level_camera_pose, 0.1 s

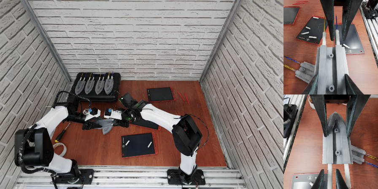R -151 744 385, -70 71 -5, -7 1 100, 17. L -241 755 393, 81 58 5, 7 -1 -100, 42. Camera 910, 1 78 63, 100 -1 0
R462686346430571495493501600017 L440689348581558505507499400042

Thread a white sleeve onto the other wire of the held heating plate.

R463686346431572495493501600017 L440689348581558505507499400000
